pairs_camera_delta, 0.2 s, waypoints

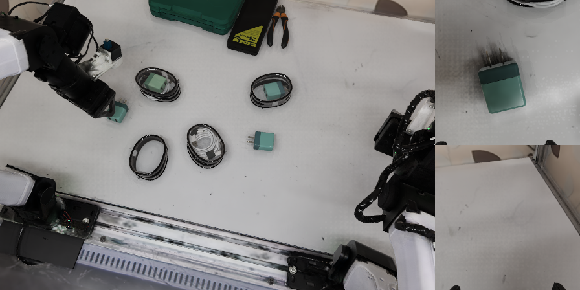R 368 -45 630, 39 -56 73, 90 39 -18, 59. L -261 -91 726, 12 28 95, 83 49 -25, 63. Camera 698, 0 -43 -90

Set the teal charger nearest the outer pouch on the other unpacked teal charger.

R: position x=+0 y=+0 z=+0 rotation rx=-0.1 ry=-0.1 rz=+0.1 grip=+1 | L: position x=+7 y=-1 z=+14 rotation rx=+0.1 ry=-2.4 rz=-5.1 grip=-1
